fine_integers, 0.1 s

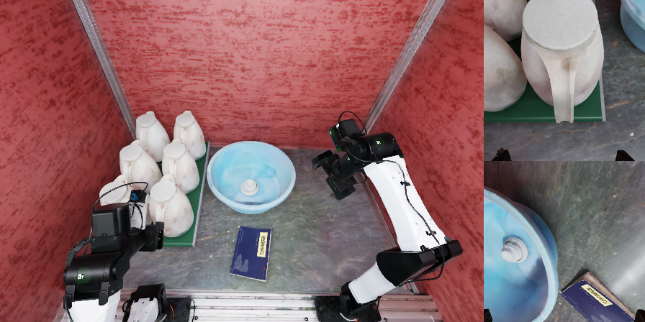R 304 -223 300, 32 8 -95, -83 -46 -31, 89. L 164 305 266, 69 -1 -72, -3 -100 -1, 67. Camera -125 66 867, 67 -3 -74, -2 -100 3
30374,-22302,30001,-24788,14841,-3444,8905,16446,30497,26625,-29141,477,-11650,6712

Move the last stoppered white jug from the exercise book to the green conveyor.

done
